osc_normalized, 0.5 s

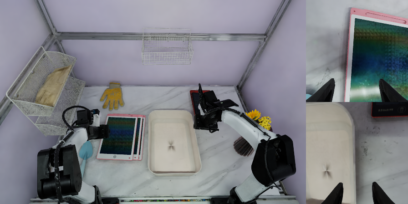R 337 -185 132, 24 13 -96, -1 -99 -14, 43. L 345 323 66, 49 -17 -86, 0 -98 20, 69. Camera -126 65 895, 63 -1 -77, -1 -100 1

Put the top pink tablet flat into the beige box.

[-0.003, 0.000, -0.001, -0.001, -0.001, 0.004, 0.12, -0.001, 0.002, -0.001, 0.002, 0.007, 0.004, -0.46]
